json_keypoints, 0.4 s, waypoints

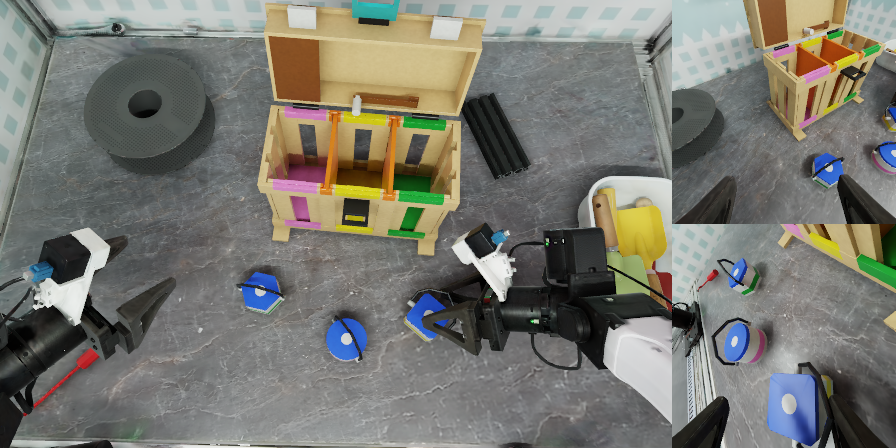R 234 -138 71, 9 84 -54, 63 -47 -62, 73. L 246 233 205, 73 -55 -41, -61 -79 -1, 72. Camera 122 1 729, 33 2 -94, 3 -100 -1
{"right": {"points": [224.0, -238.2, 136.4, 205.2, -116.0, 100.4, 263.7, -159.9, 42.2]}, "left": {"points": [158.6, 299.2, 254.5, 217.8, 196.4, 205.0, 273.7, 269.6, 205.6]}}

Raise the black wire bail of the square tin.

{"right": {"points": [211.9, -221.1, 159.8, 192.9, -99.9, 119.9, 252.4, -146.3, 62.9]}, "left": {"points": [158.3, 298.9, 254.0, 218.0, 196.4, 204.6, 273.5, 269.7, 205.2]}}
